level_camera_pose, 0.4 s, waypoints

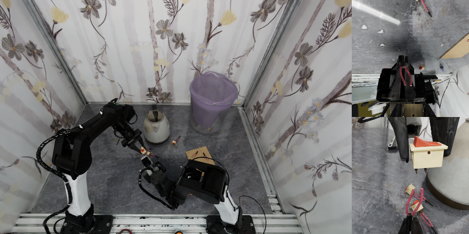R -122 788 379, -51 23 83, 80 -22 55, 5. L -149 712 406, 55 75 -36, 75 -26 62, 21. Camera 864, 2 76 65, 100 -2 0
R469697345449523583580478555005 L463678351555575464575474562021

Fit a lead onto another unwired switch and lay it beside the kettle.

R469696345449521583581481555000 L463678351555575464575474561000
